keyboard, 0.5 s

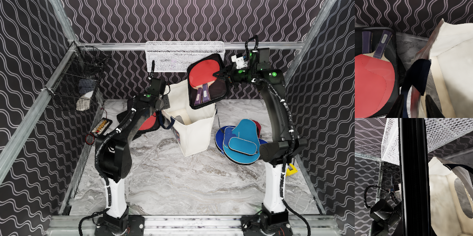R 169 504 649, -77 39 51, 49 87 7, 17. L -86 672 647, 7 73 68, 98 -18 10, 31. Camera 892, 0 77 63, 100 0 0

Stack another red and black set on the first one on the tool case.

R> f1 w1 x8 L> a5 r22 s12 k1
